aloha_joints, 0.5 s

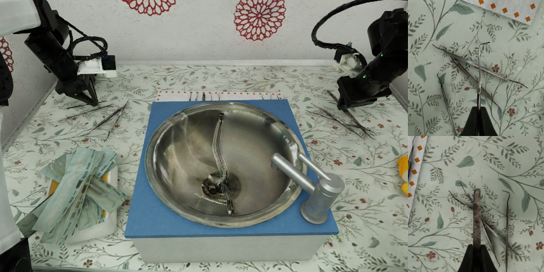R joints -5 112 82 -42 -7 -18, 443 -328 74, 36 6 -93, 23 -97 2, 8. L joints 10 135 120 -76 17 84, 456 333 75, 4 -30 -95, -96 -26 4, 3. Camera -71 13 486, 70 3 -72, 3 -100 -2
[0.177, 2.356, 2.101, -1.333, 0.303, 1.460, 0.03, -0.088, 1.947, 1.433, -0.731, -0.119, -0.308, 0.08]

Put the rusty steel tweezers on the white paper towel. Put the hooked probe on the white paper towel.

[0.016, 2.221, 1.968, -1.139, 0.222, 0.812, 0.00, 0.095, 2.159, 1.845, -0.932, -0.032, -0.034, 0.00]
